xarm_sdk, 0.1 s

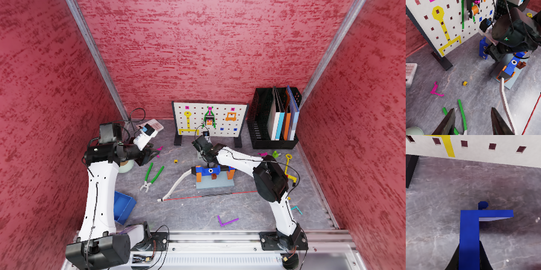R 422 30 80, 63 5 -77, 9 -100 1, 14. L 290 255 295, 55 -54 -64, -71 -70 -1, 44. Camera -111 64 879, 63 -2 -77, -1 -100 2
right.set_servo_cartesian([422.3, 29.9, 79.7, 179.1, -39.2, 6.0])
right.set_gripper_position(121)
left.set_servo_cartesian([289.7, 255.3, 295.2, -179.1, -50.3, -46.0])
left.set_gripper_position(387)

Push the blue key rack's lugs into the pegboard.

right.set_servo_cartesian([413.3, 31.2, 125.0, 187.4, -40.8, -1.5])
right.set_gripper_position(0)
left.set_servo_cartesian([289.6, 255.2, 295.1, -179.2, -50.2, -45.9])
left.set_gripper_position(382)
